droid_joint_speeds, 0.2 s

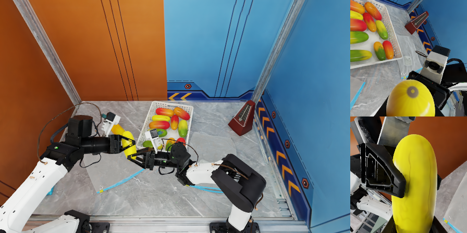R joints 49 100 43 66 -38 53, 215 103 248, 4 99 13, 69 6 -72, 39. L joints -16 63 59 -36 43 -22, 254 113 281, 36 -81 -46, -44 -58 68, 43. Camera -136 -58 890, 65 -1 -76, 0 -100 1

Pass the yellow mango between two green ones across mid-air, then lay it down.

[-0.01, 0.00, 0.00, -0.01, -0.01, 0.00, 0.18, 0.00, 0.00, 0.00, 0.00, -0.01, 0.00, 0.62]
